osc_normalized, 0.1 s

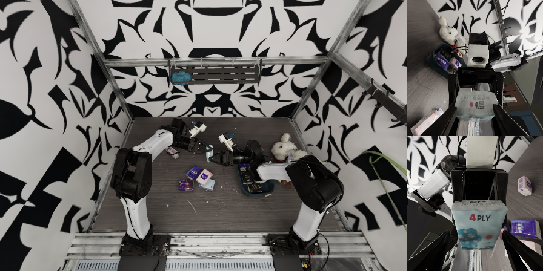R 304 31 190, -4 100 0, 52 2 -85, 83. L 340 39 209, -22 -97 -12, -48 0 87, 40. Camera -54 65 801, 63 0 -78, 0 -100 0

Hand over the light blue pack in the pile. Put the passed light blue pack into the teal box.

[0.000, -0.002, -0.002, 0.000, 0.002, -0.004, -0.82, 0.000, 0.000, 0.000, 0.000, 0.000, 0.000, 0.23]
